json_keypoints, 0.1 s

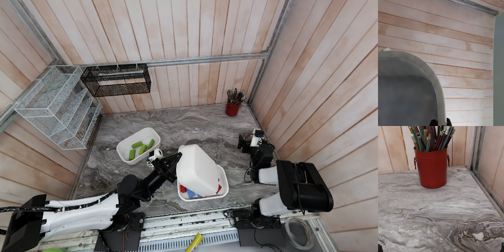R 371 -338 127, 98 -5 -18, -6 -100 -5, 95. L 175 25 301, 64 -73 25, 4 35 93, 6. Camera -88 -21 805, 63 1 -78, -1 -100 -3
{"right": {"points": [252.9, -332.1, 148.5, 374.3, -281.1, 129.6, 367.3, -395.4, 124.3]}, "left": {"points": [98.4, 112.4, 271.4, 175.5, 29.4, 313.1, 174.4, 20.3, 289.1]}}

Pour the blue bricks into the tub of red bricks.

{"right": {"points": [252.9, -332.1, 148.5, 374.3, -281.2, 129.6, 367.2, -395.4, 124.3]}, "left": {"points": [98.4, 114.9, 275.5, 173.4, 30.6, 317.7, 172.7, 23.1, 299.2]}}
